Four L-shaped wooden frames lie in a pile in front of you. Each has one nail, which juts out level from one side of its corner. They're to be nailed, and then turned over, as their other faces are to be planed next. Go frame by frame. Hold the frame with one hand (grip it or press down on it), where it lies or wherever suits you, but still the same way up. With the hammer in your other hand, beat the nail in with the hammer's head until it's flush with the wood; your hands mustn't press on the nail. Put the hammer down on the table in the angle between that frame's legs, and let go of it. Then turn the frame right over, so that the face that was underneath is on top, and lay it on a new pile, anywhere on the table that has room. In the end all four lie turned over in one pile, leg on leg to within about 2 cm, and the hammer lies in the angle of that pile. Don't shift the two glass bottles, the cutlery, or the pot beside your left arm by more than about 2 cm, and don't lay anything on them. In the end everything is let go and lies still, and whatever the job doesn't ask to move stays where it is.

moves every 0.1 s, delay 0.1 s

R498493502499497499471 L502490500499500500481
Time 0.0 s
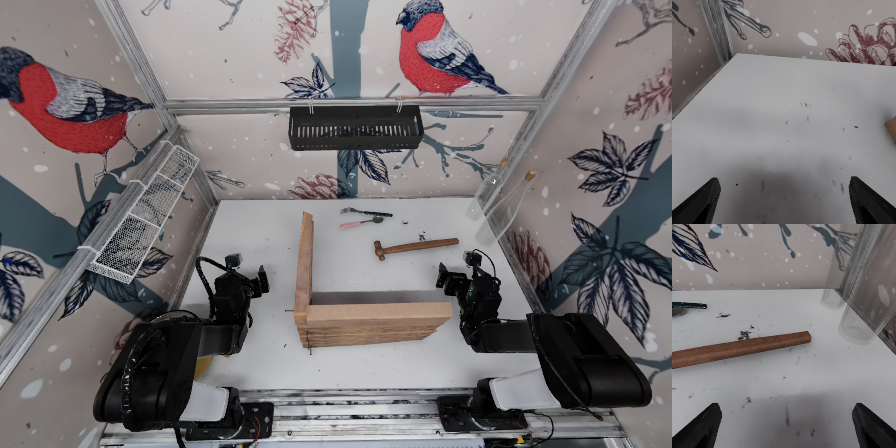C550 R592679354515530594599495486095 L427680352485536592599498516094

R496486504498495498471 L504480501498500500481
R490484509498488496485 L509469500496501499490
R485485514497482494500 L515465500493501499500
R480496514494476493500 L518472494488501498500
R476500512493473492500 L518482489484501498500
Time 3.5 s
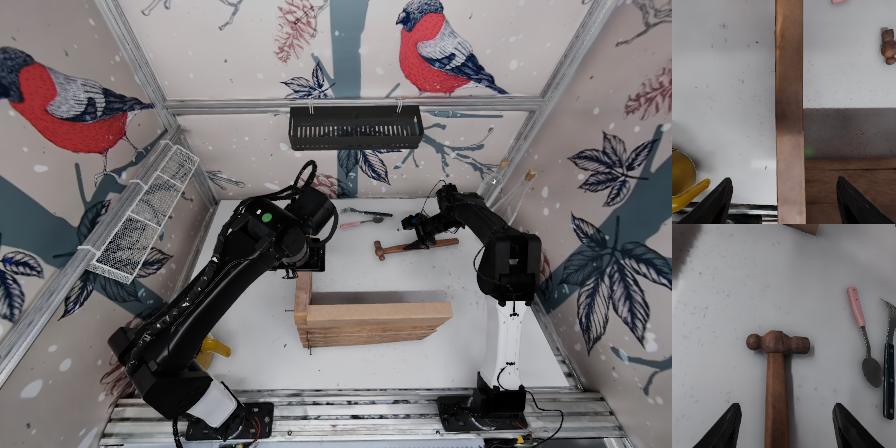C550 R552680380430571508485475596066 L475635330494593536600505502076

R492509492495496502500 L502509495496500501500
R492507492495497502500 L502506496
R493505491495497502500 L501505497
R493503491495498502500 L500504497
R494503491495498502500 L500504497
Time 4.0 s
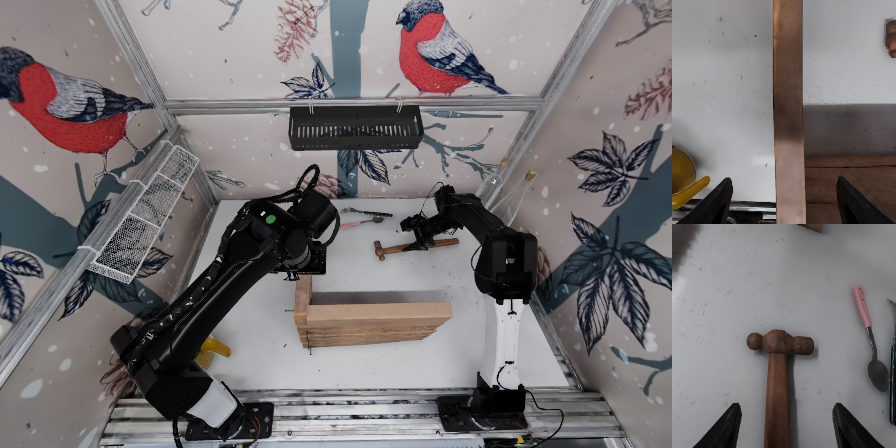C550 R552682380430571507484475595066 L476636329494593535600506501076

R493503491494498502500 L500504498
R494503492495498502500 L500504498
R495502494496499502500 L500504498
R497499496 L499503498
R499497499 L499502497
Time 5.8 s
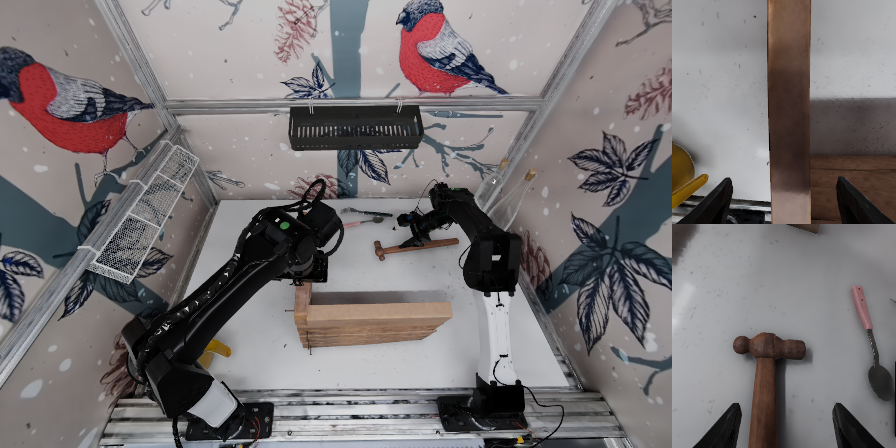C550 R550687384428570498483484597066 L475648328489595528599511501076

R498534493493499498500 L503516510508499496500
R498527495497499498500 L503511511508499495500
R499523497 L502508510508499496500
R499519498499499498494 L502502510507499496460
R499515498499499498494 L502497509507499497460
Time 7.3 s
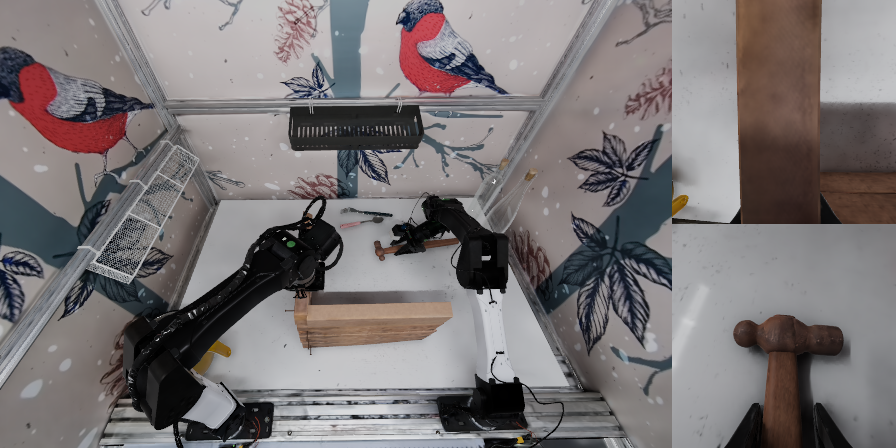C550 R549698382430571493481490598035 L476657329491594532600509502030

R500501499500500500465 L501490505503500498490
R500500500500500500468 L501490505503500498490
R500500501500500500476 L501475505504499494490
R500500501500500500476 L502462505504499490490
R500500501500500500476 L502461503503499489490
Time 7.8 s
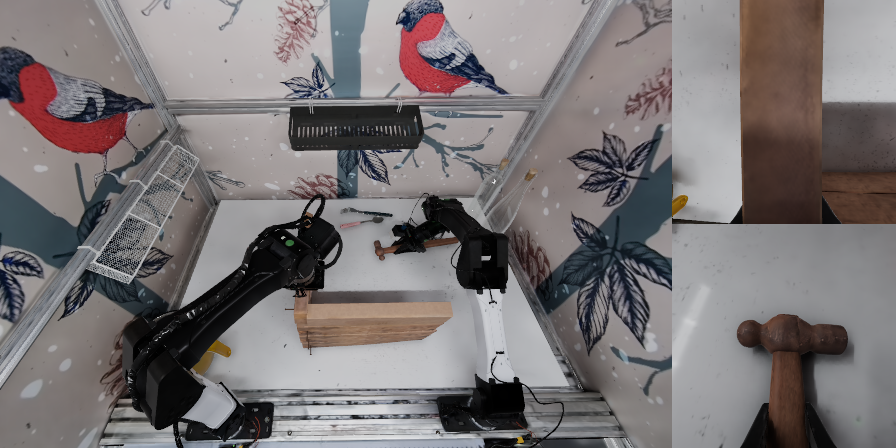C550 R549698382430571493481491598024 L475654330492594533600508503029

R500491498 L504471501503500490490
R501485496 L506485498501501492490
R500480494 L507495496499502495490
R500476492 L508497498499501495490
R501472491 L509496500500501495490
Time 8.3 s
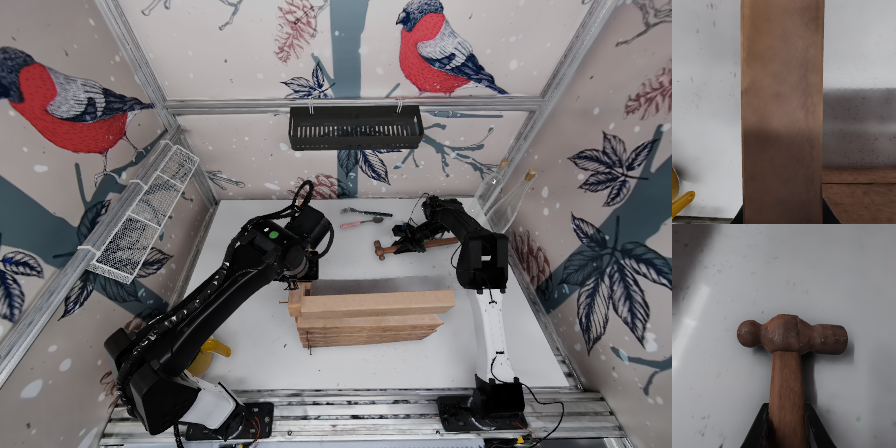C550 R549698382430571493481491598024 L474648331495594535600504503029

R501470491 L509496501500500495490
R500467491 L509496502500500495490
R500465492 L507495502501500496490
R499462492 L505497502501500497490
R499461493 L503499502
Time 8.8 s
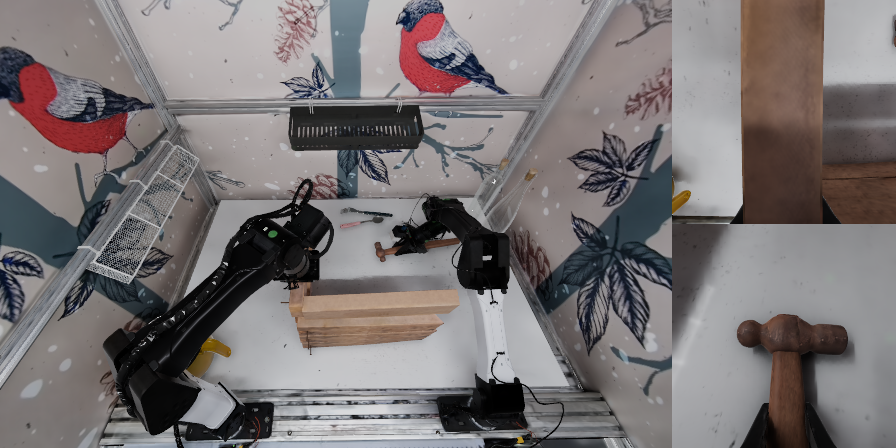C550 R550697380431572491481494598024 L475647330499594534600500502029

R498461495503500503490 L502500502
R497462497504501503490 L502500502
R496462499504501504490 L502500502
R496462500505501504490 L501500502
R496463502505501504490 L501500502
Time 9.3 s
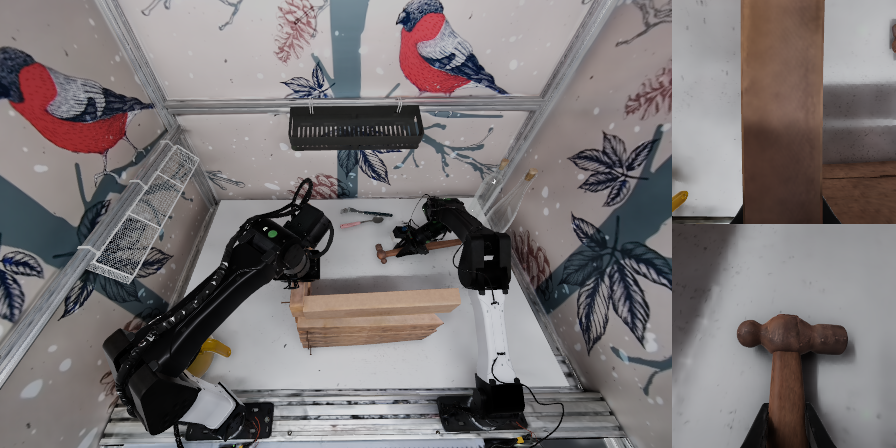C550 R550697378432573489481496598024 L476647330500594534600499503029

R496463502505500504490
R496464502505501504490
R496470502505501504490
R496479503504500504490
R496490501501500503490
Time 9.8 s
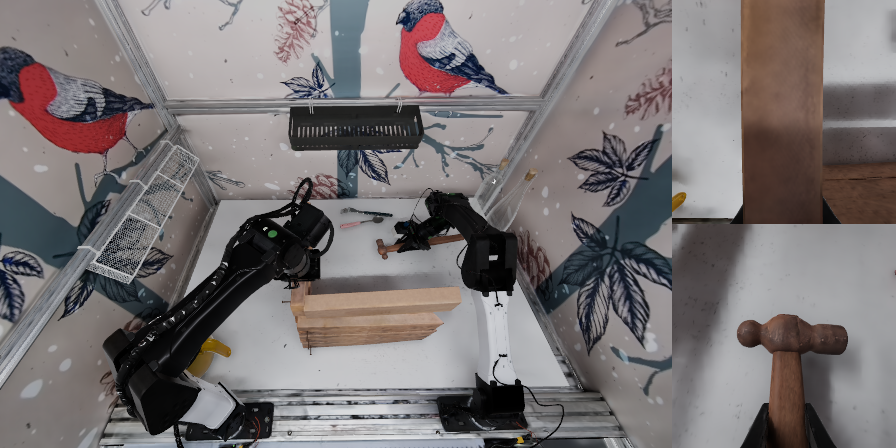C550 R550687379431572494481490598024 L476647331500594535600499503029

R497502500
R499505501
R499505502
R499506502
R499507501
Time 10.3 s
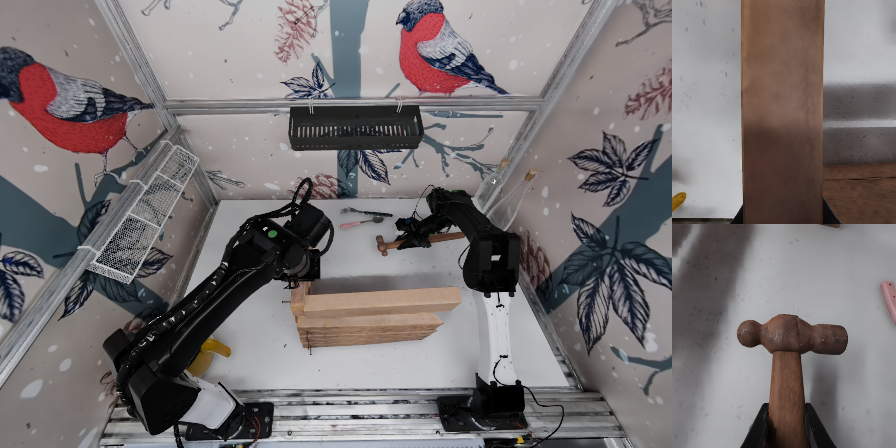C550 R549685379430571494481490598024 L476647331500594535600499503029

R500508500
R500508500
R500507499
R500504499
hold
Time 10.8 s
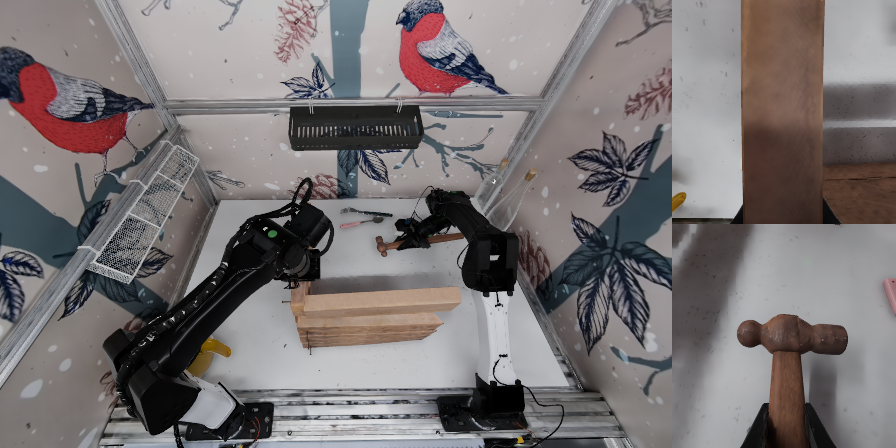C550 R549687379430571493481491598024 L476647331500594535600499503029

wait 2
R502487495499501503490 L498501500500499500490
R505472490499501506490 L497501499500498500490
R507464487498502508490 L497501499
R510453482498503511490 L496502498500497501490
R513442480499504513490 L495502497500496501490
R514436479500504514490 L494503496500495501490
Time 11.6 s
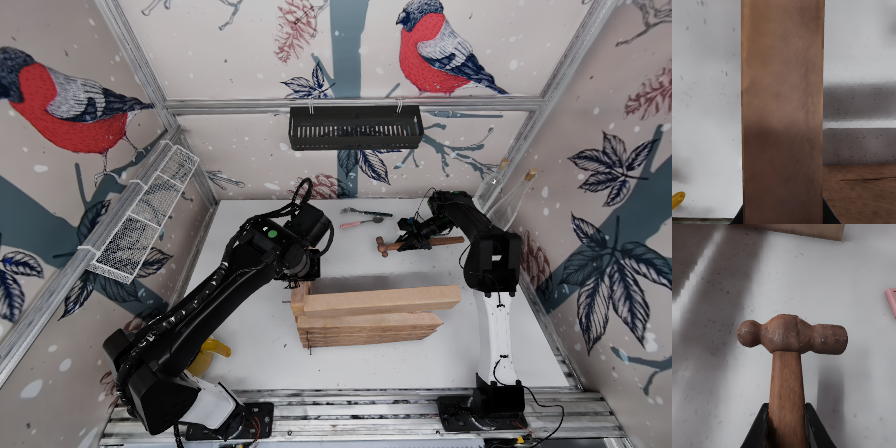C550 R550682374424565490483495598024 L476647331500594535600498505029

R510433479501505514490 L493504495499495501490
R507436477500505513490 L493505494499495501490
R504438475499505511490 L492505493499495501490
R501439476500505508490 L492506492499494502490
R498440476500505505490 L492505492499494502490
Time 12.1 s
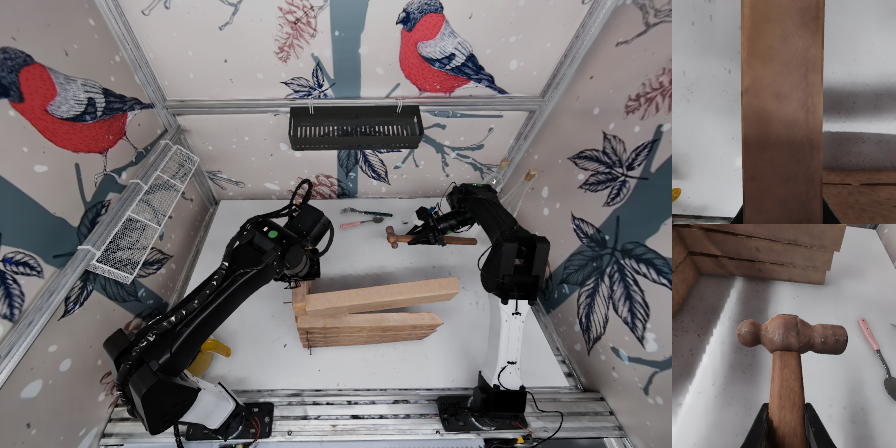C550 R553663368416555495490493599024 L475647331498594535599498511029

R497441476499505502490 L493504492499494502490
R495443476499507498490 L494504491499494502490
R492445475499507495490 L495505490498494502490
R489447475500507493490 L495506490498494502490
R490451473500508490490 L495506490498493503490
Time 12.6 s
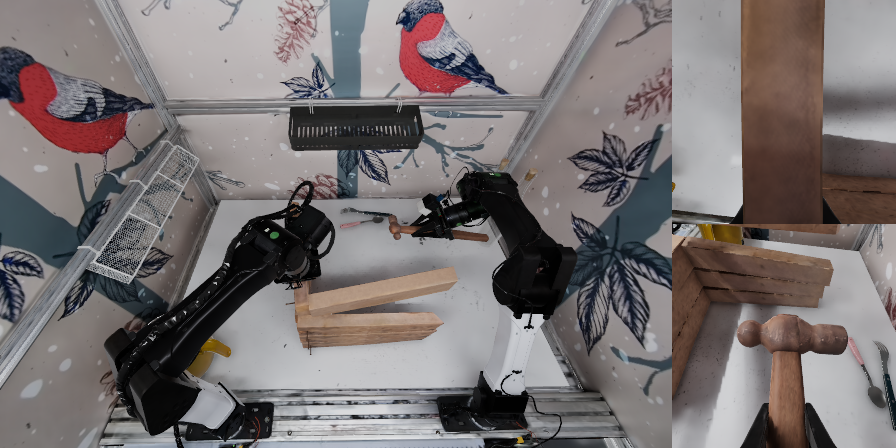C550 R549644362417555501495492600024 L475647331497593536598497518029

R492455473500509488490 L495507490497493503490
R495456475501510487490 L495507490497493504490
R496457473502511487490 L495507490497493504490
R497458472503511488490 L495508492497493504490
R498460470503512488490 L495507493498493504490
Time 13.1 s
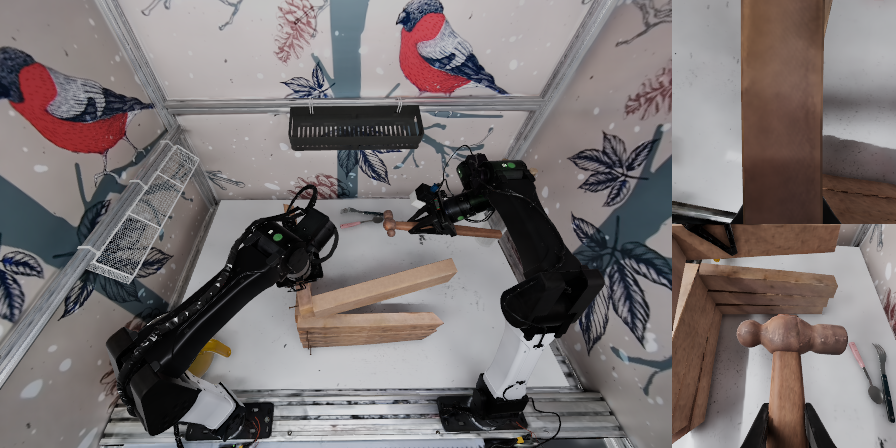C550 R543629351424564505502494600024 L475648329494594535597497526029

R497463469504512488490 L495506493498492504490
R497466468505512488490 L495506493498492504490
R501476478505510491490 L495505494498494504490
R502479478505511492490 L495504495498494504490
R502482477506512492490 L495503495499494504490
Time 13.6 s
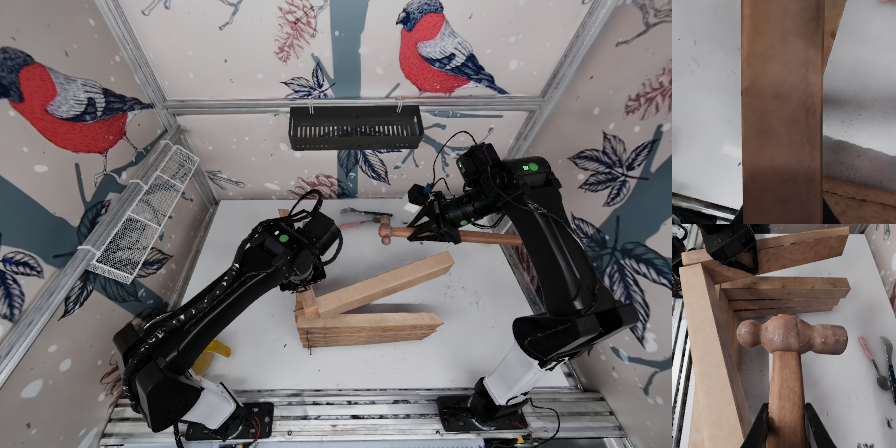C550 R539619338431572509509495600024 L476650328491594533594497533029

R498484470506512492490 L496502495499493504490
R496485465507512493490 L496501495499493504490
R498488468507513494490 L496500495499493504490
R498493473507514494490 L495500495500493504490
R497496477508514495490 L495500495500493505490
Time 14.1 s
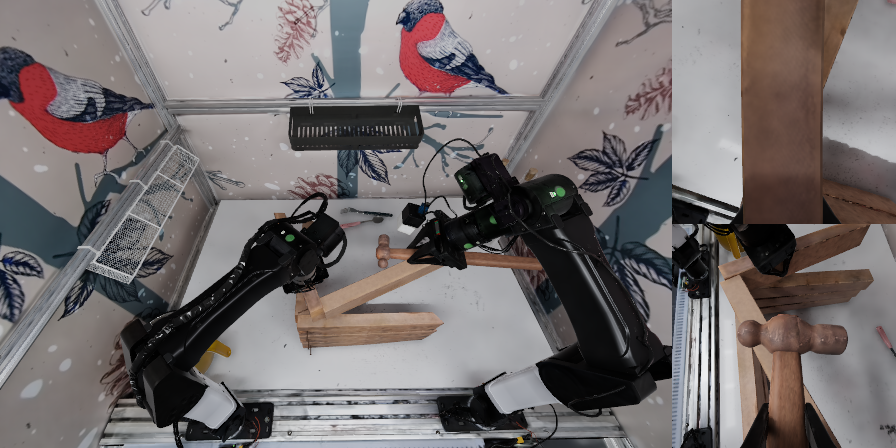C550 R535616318438578510513498599024 L477650327489594531591497541029

R495498480508515496490 L494500495499493505490
R493497482509515497490 L494500496499492505490
R491496483510516499490 L494500496499492505490
R489495485510516500490 L494500495500492505490
R487495487510517501490 L494499495500492505490
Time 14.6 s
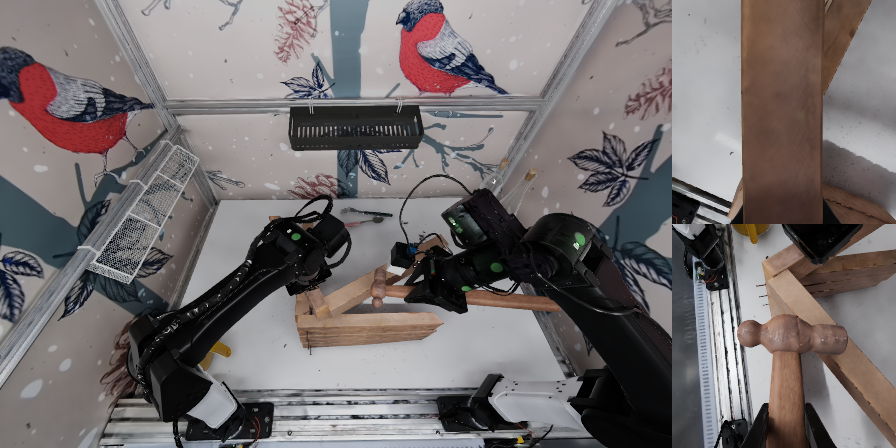C550 R530619298445583509517500599024 L478651327487595530587497549029

R483494490511517503490 L493499495500492505490
R479495492511518505490 L493499495500492506490
R474495495511519507490 L493500495500492506490
R470493497512520509490 L493500495499492506490
R465491499512520510490 L492500495499492506490
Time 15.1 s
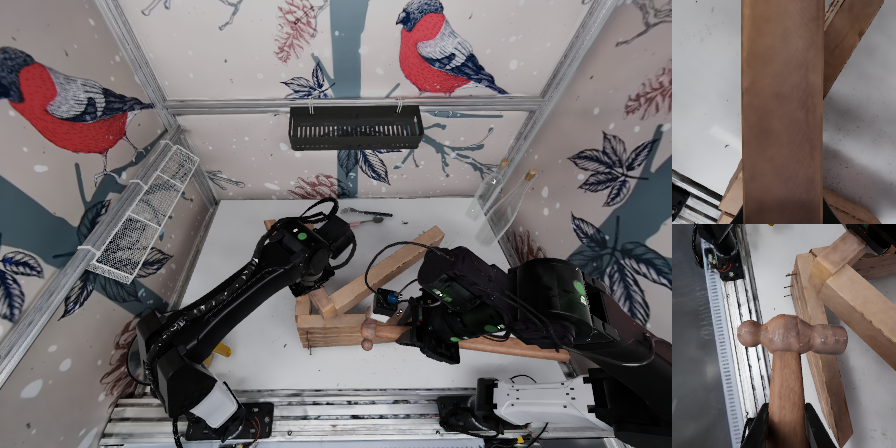C550 R524624282452587511520498598024 L479651326485595528582496557029

R461491500512520512490 L492499495499493506490
R457494500511520512490 L492499494500493506490
R455496500511519513490 L492499494500493507490
R454498500511519514490 L492499494499493507490
R453498500511519516490 L491499494499493507490
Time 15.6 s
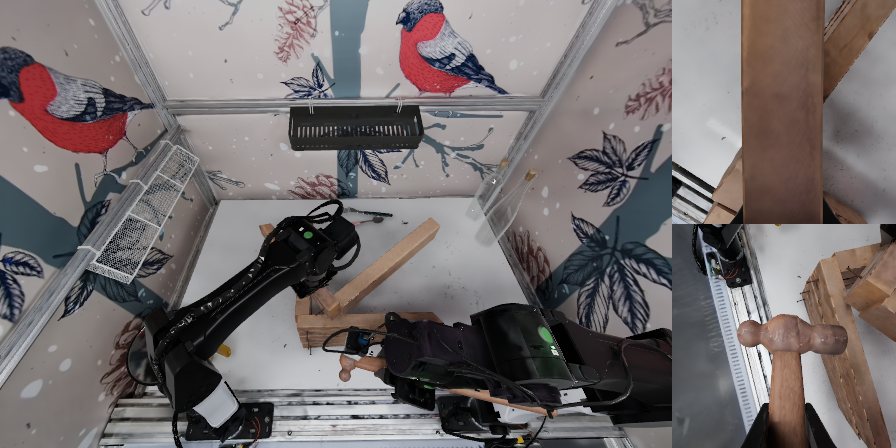C550 R513629271455588517526495596024 L480651325483595526577496564029

R452501504511519516490 L490499494499493507490
R450504508511520517490 L490499493499492507490
R450508514510520516490 L491498493499492508490
R450510517510520516490 L492498493499492508490
R454511519510518516490 L491499492499493508490
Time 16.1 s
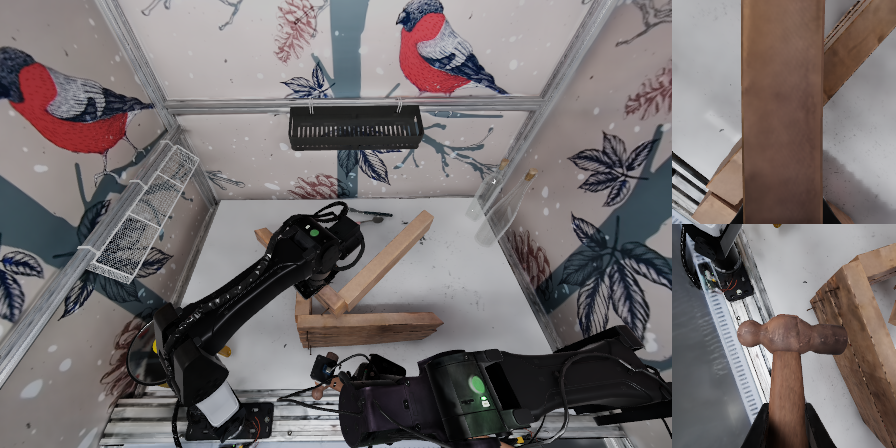C550 R501640266458587524537492592024 L482651325481595524571496571029

R457512519510517516490 L489499492499493508490
R466501519510514516490 L487505493498496509490
R473489519510511516490 L487512494497498510490
R478480519510510517490 L487518495496499511490
R482478519510509516490 L486524494495500512490
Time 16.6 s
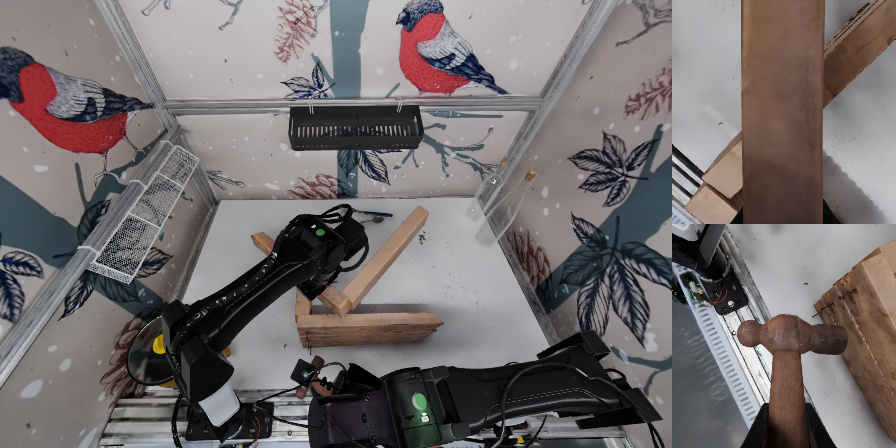C550 R495648266459587528544492589024 L482652324479595522566497575029

R484479519510508514490 L486523493494501512490
R485480519510508513490 L486519491494501511490
R487480518510507512490 L485516488492501511490
R489482516509506511490 L485517485490501511490
R492485514508505509490 L484519485490501511490
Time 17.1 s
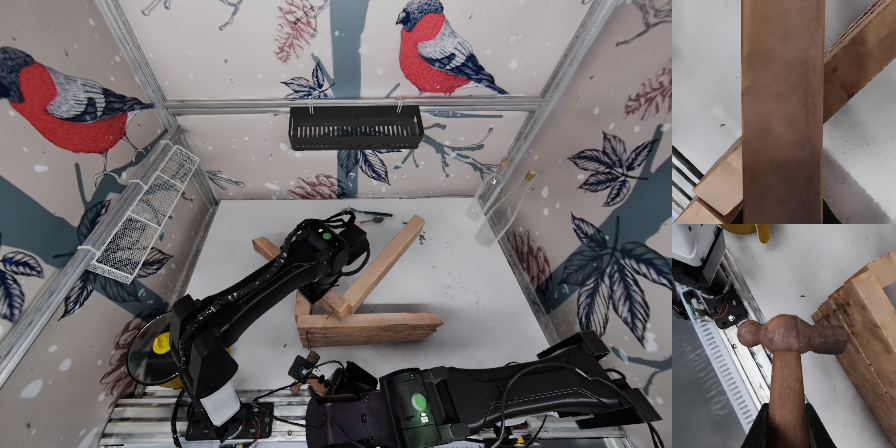C550 R492646268454583533548492587024 L482657324476595519566502575029

R495487511506504506490 L484521482488501512490
R498490508505503504490 L483523480486500512490
R499494505503502502490 L482525479485500513490
R500496503 L482527477484500513490
R500497501 L481529475482500514490
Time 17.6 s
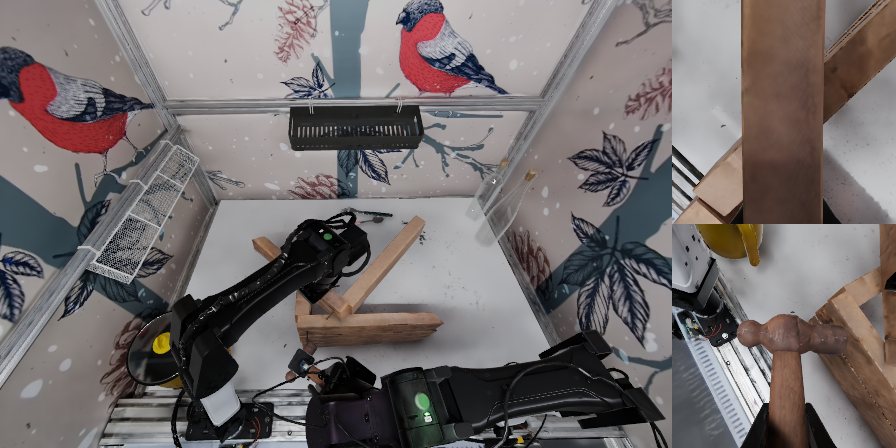C550 R491644271452578539552490585024 L482657324475595519567502575029

L481530473481500514490
L481530474481500513490
L482529474482499512490
L482529475482499512490
L482529474482499512490
L482529474481499512490
L482529474481499512490
L482528475482499512490
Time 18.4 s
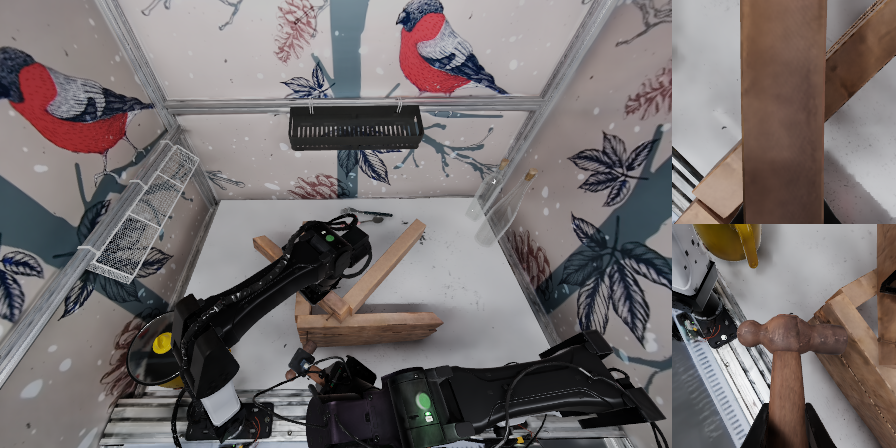C550 R491643271451578539552490585024 L482657323474595520567503574029

L482528475482499512490
L482528475482499512490
L482528475482499512490
L482528475482499512490
L482528475482499512490
L482528475482499512490
R505509507501502499490 L482528475482499512490
R508515513502503499490 L482528475482499512490
R511521517503505499490 L482528475482499512490
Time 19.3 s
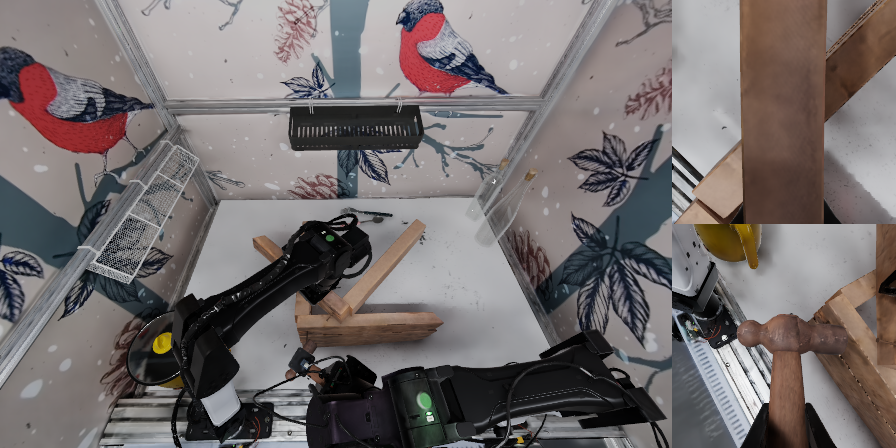C550 R491644272451578539552490585024 L482657323474595520567503574029

R510521518503505498490 L482528475482499512490
R504518517503505499490 L482528475482499512490
R500514515503504501490 L482529475482499512490
R500513514503504501490 L482528475482499512490
R501513513503504501490 L482528475482499512490
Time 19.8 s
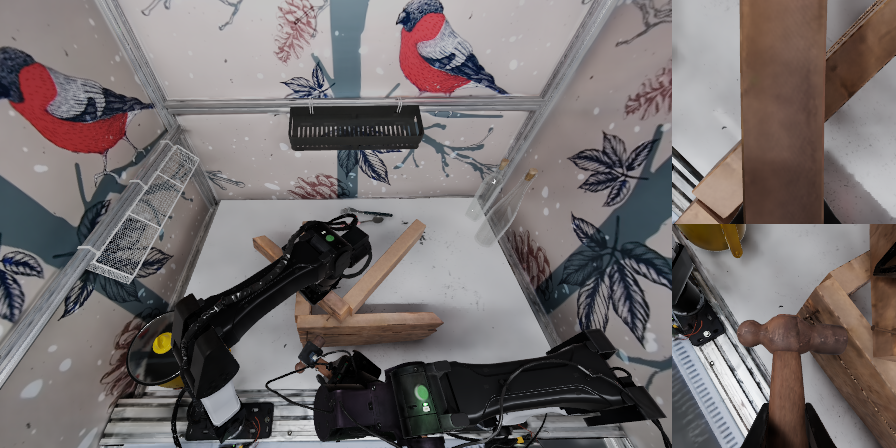C550 R494650276455579542555488583024 L482657323474595520567503574029

R501510512502504501490 L482528475482499512490
R501509513503504501490 L482528475482499512490
R502509514503504501490 L482529475482499512490
R502509514502504500490 L482528475482499512490
R502508512502503500490 L482528475482499512490
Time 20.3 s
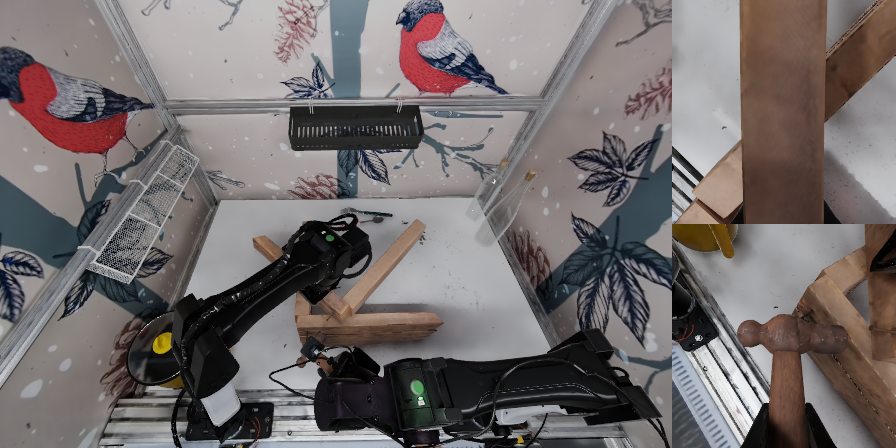C550 R494652278455579543558489581024 L482657323474595520567503574029

R501506509502502500490 L482528475482499512490
R501506506 L482529475482499512490
R502507505 L482529475482499512490
R502507505 L482528475482499512490
R502507505 L482528475482499512490
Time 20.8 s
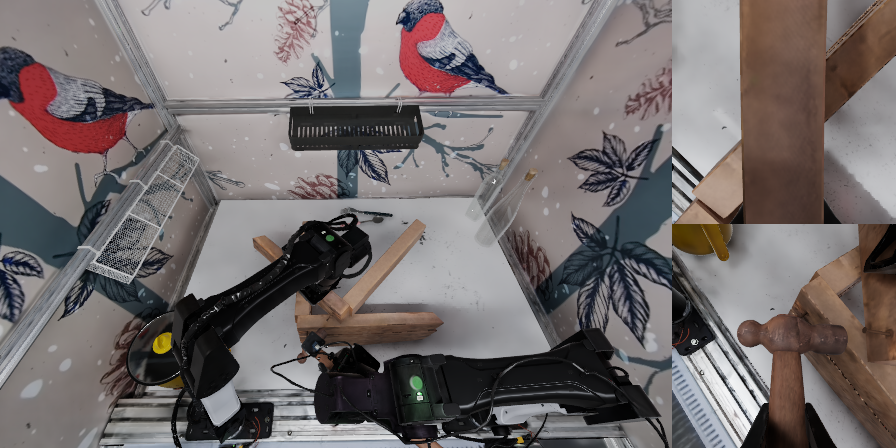C550 R494652280455578543559489580024 L482657323474595520567503574029

R502505505 L482528475482499512490
R501502504 L482528475482499512490
R500500503 L482528475482499512490
L482529475482499512490
L482529475482499512490
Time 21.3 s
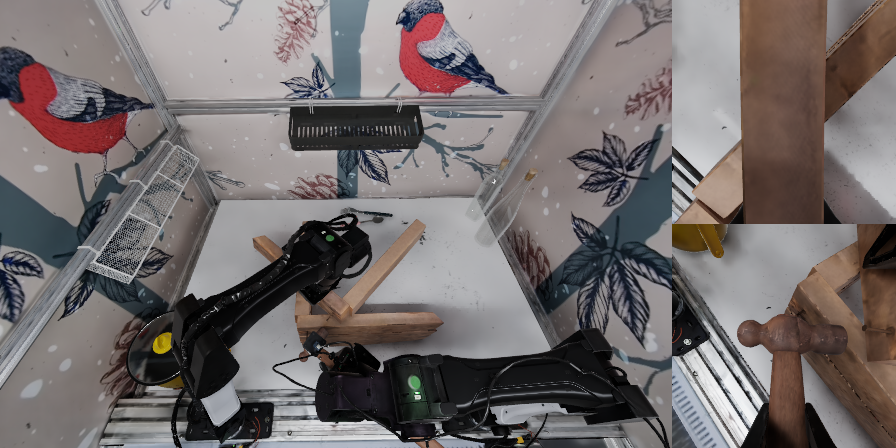C550 R495653281456578545559488580024 L482657323474595520567503574029

L482528475482499512490
L482528475482499512490
L482528475482499512490
R500496495506499500490 L482528475482499512490
R500492491512499501490 L482529475482499512490
R500488488517498502490 L482528475482499512490
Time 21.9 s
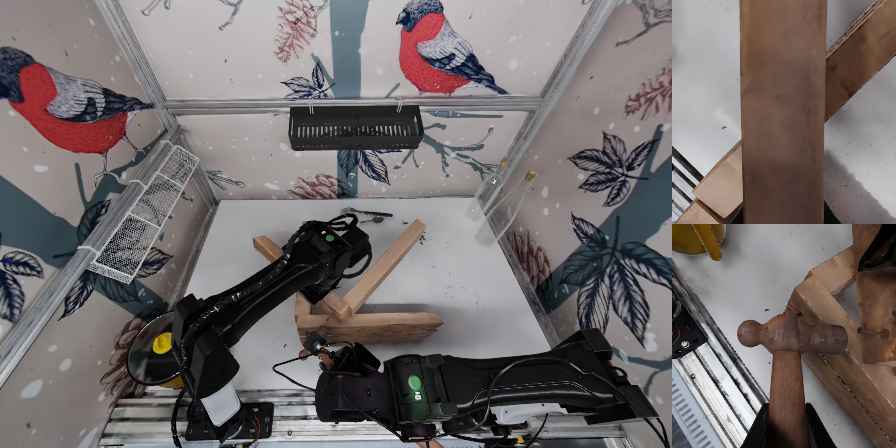C550 R495652281456576547560485579024 L482657323474595520567503574029

R500486485518497502490 L482528475482499512490
R502494506507503501490 L482528475482499512490
R504503527497509500490 L482528475482499512490
R504506528494509499490 L482528475482499512490
R506509529490509499490 L482529475482499512490
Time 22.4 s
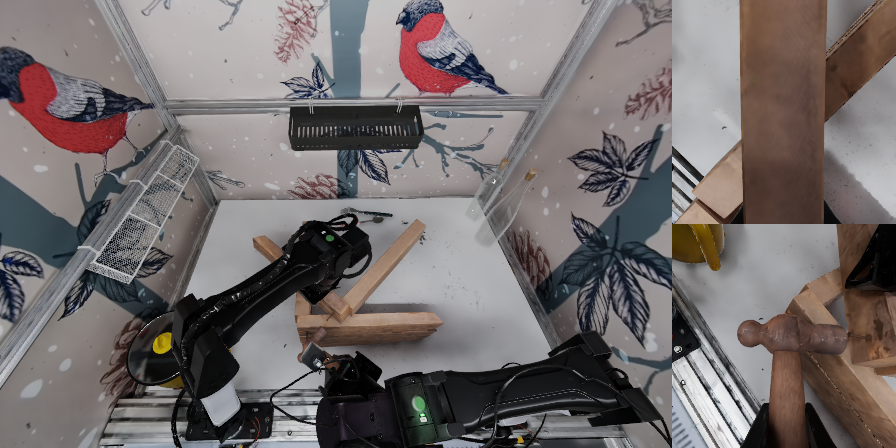C550 R495650282457570556561477576024 L482657323474595520567503574029

R506511524487507499490 L482529475482499512490
R509513529486509499490 L482528475482499512490
R513516538487512497490 L482528475482499512490
R508510511496505496490 L482528475482499512490
R508504493506501495490 L482529474482499512490
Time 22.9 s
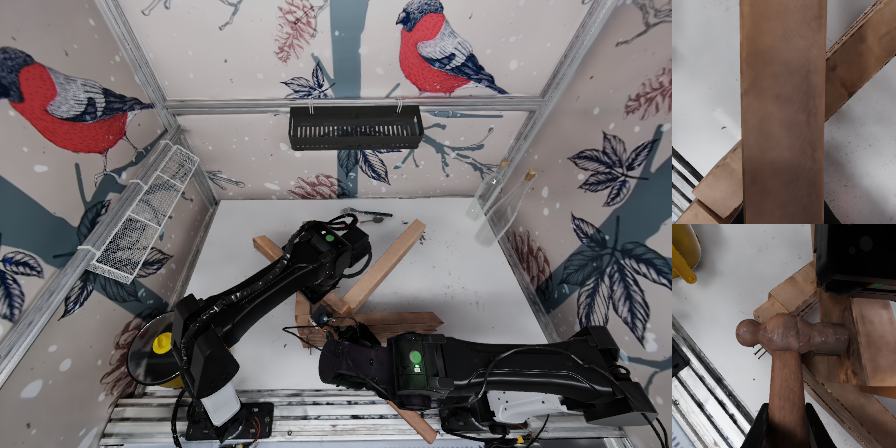C550 R496651291457575550568491573024 L482657324474595520567503574029

R507500481512498494490 L482528474482499512490
R504497471516495494490 L482529474482499512490
R499494462515491496490 L482529475482499512490
R497494462514491497490 L482528475482499512490
R501502492504499497490 L482528474481499512490
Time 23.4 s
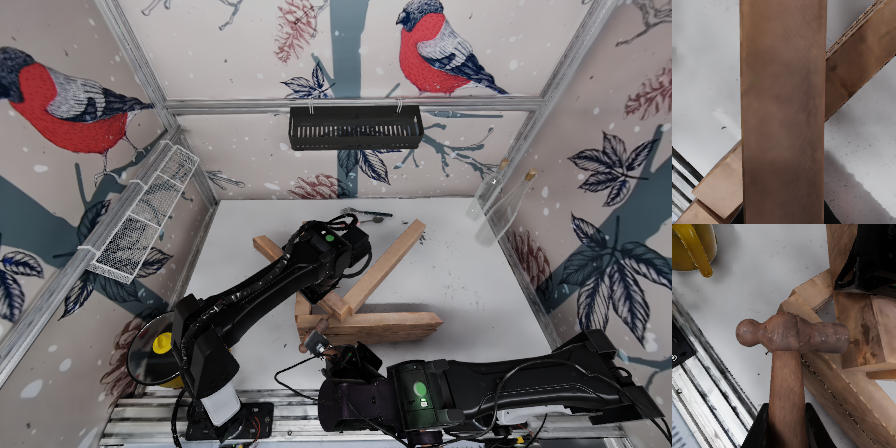C550 R495649281454569555561479577024 L482657323474595520567503574029

R505512520494507496490 L482528474482499512490
R509517541488513496490 L482528475482499512490
R510519542485513496490 L482528475482499512490
R511517533485511497490 L482528475482499512490
R512516530487510497490 L482528474482499512490
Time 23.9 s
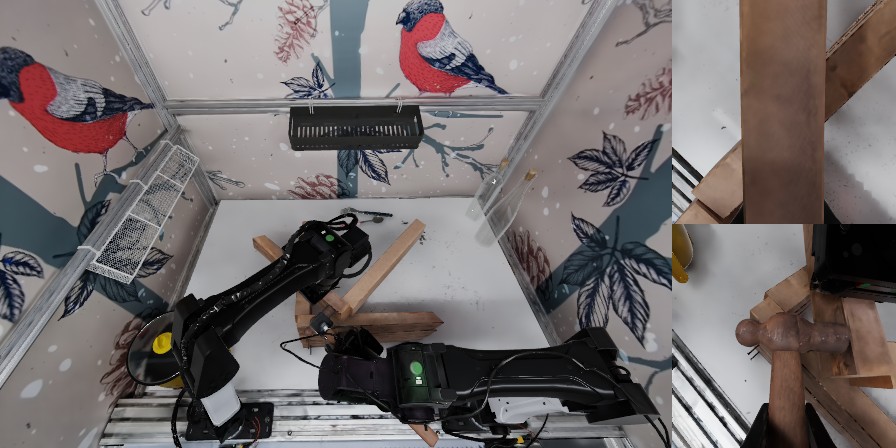C550 R496651291458573554568485572024 L482657324474595520567503574029

R510509512496506496490 L482529474481499512490
R509502495506502495490 L482529474481499512490
R508498484512499494490 L482528474482499512490
R505495473516496495490 L482528474482499512490
R499493464515492497490 L482528474481499512490
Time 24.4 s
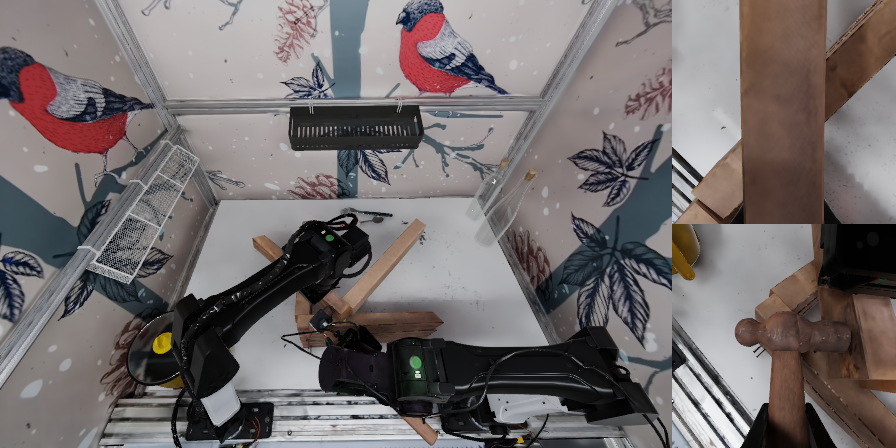C550 R496651288457572554565483574024 L482657324474595520567503574029

R496491464515492498490 L482529474481499512490
R500500492504500498490 L482528474482499512490
R505510521494507497490 L482528474482499512490
R509515541488513496490 L482528474482499512490
R510517542485514497490 L482528474482499512490
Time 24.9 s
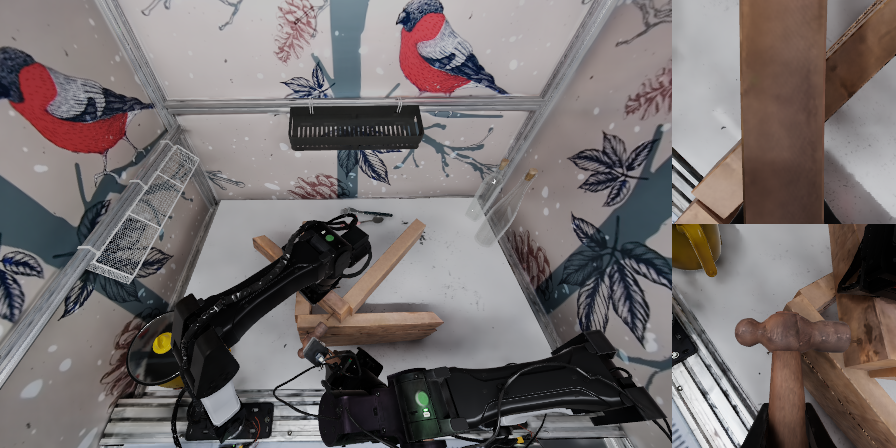C550 R496649284456569557563478575024 L482657324474595520567503574029

R510516533486511498490 L482528474482499512490
R513514532488511498490 L482528474481499512490
R510507515496507497490 L482529474481499512490
R509501497506503495490 L482528474481499512490
R508497486512500494490 L482528474481499512490
